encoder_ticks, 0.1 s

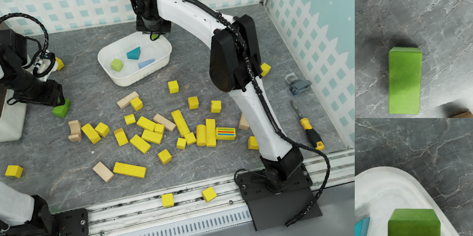R joints 30 139 134 -56 21 37, 535 -71 134, 57 -11 -81, -23 -97 -4, 28. L joints -3 96 68 -48 4 17, 347 274 88, 22 -9 -97, -35 -94 1, 52. Camera -117 -3 701, 47 -10 -88, -21 -98 0
2389,3635,3576,1412,2289,2474,28,2010,3143,2820,1498,2095,2247,52

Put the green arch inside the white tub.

2400,3708,3539,1528,2269,2405,0,2010,3143,2820,1498,2095,2247,52
